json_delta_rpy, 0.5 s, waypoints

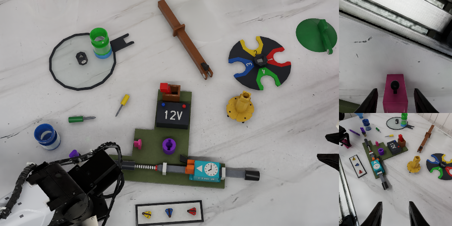R 198 -280 224, 41 68 -61, 85 -52 0, 37. L 116 183 33, 0 1 -100, -37 93 1, 49. Camera -10 16 853, 41 -1 -91, -1 -100 1

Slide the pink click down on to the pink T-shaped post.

{"right": {"grip": 0.41}, "left": {"position": {"x": 1.4, "y": 1.1, "z": 0.0}, "rotation": {"roll": 0.0, "pitch": 0.0, "yaw": 0.6}, "grip": 0.00}}
